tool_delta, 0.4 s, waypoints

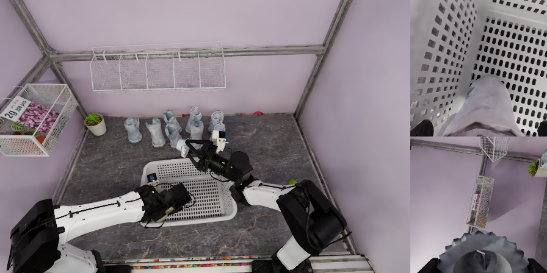R -60 601 449, -87 -16 47, -9 98 18, 70. L -166 781 322, -15 88 46, 94 -2 34, 88. Camera 876, -1 77 64, 100 1 0

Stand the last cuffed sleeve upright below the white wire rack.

R500500500500500500459 L495500510498498501501
